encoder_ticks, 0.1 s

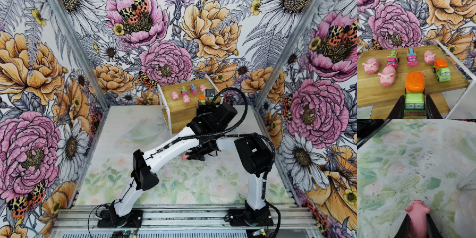R joints 24 117 62 -14 -57 -67, 301 -20 45, -15 84 -52, 98 19 3, 21. L joints -60 126 139 -42 -65 -27, 396 -78 379, 97 14 -21, 14 -99 -1, 25. Camera -126 42 893, 64 -1 -77, -1 -100 1
2317,3375,2756,1892,1402,1291,21,1367,3487,3628,1567,1309,1739,25

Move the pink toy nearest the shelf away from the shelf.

2315,3397,2784,1771,1360,1186,16,1367,3487,3628,1567,1309,1739,21
